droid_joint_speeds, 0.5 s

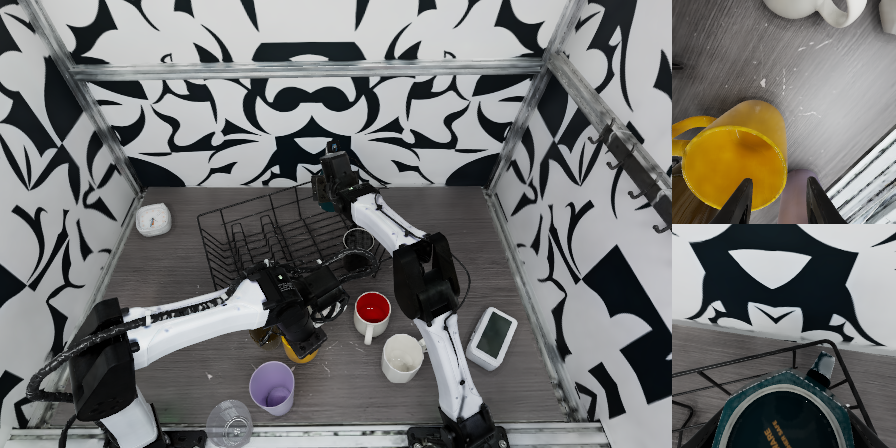R joints 26 136 120 -20 13 9, 608 -57 167, 81 14 -57, 18 -98 0, 78. L joints -60 101 81 -60 -1 -6, 185 0 120, 9 -12 -99, -80 -59 0, 37. Camera -121 -56 889, 63 -1 -78, -1 -100 0

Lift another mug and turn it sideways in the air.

[-0.02, 0.04, -0.09, 0.11, -0.03, -0.01, 0.61, 0.00, 0.02, -0.12, 0.15, 0.01, 0.00, 0.61]
